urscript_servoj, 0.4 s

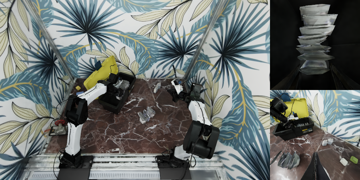R joints -20 85 61 -16 -54 -35, 401 -301 235, 69 62 -38, 67 -74 0, 0. L joints -25 126 104 -40 0 0, 491 78 96, 43 -20 -88, -42 -91 0, 74. Camera -118 -58 894, 62 -1 -78, -1 -100 0
servoj([-0.3506, 1.4815, 1.0607, -0.2838, -0.9463, -0.6143]) # right
rq_move(255) # right
servoj([-0.4348, 2.1932, 1.8218, -0.6948, -0.0069, -0.0051]) # left
rq_move(53) # left

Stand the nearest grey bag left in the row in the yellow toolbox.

servoj([-0.4746, 1.9259, 1.7792, -0.8432, -0.0053, -0.0051]) # left
rq_move(24) # left
